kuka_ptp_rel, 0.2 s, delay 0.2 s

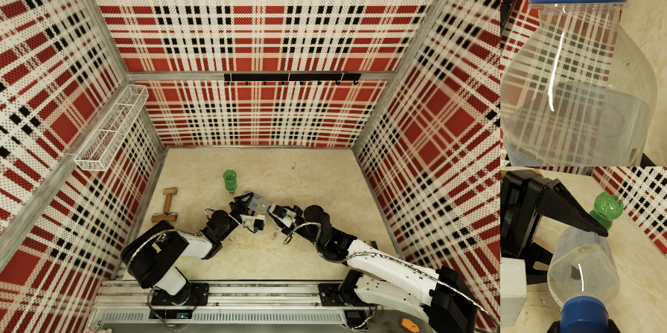R joints 48 60 31 9 -1 -25, 238 -36 193, 61 71 -35, 78 -49 38, 31. L joints -40 89 20 67 0 73, 303 43 159, 75 -66 -5, -24 -20 -95, 63. Camera -110 53 883, 63 0 -77, 0 -100 0

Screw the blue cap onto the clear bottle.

R: GRIP(0.0)
L: PTP_REL {A1 -0.30, A2 0.29, A3 -0.13, A4 0.51, A5 -0.25, A6 0.04}
L: GRIP(93.8)
